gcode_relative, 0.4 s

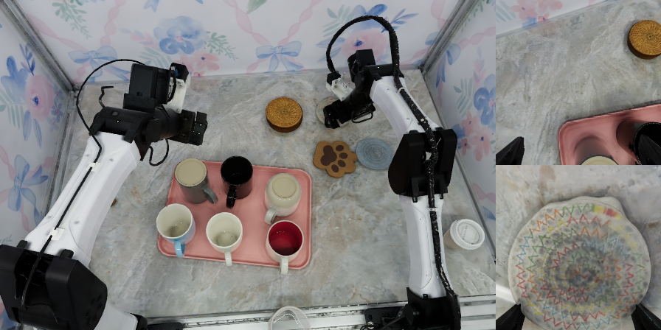R 559 -256 17, 22 10 -97, 39 -92 -1, 91. L 437 176 222, 59 -21 -78, -34 -94 0, 93. Camera -1 58 834, 46 -3 -89, -7 -100 0

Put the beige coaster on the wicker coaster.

T1 G91 G1 X1.0 Y-1.3 Z32.9 A1.2 B-2.8 C-0.5 S79.9
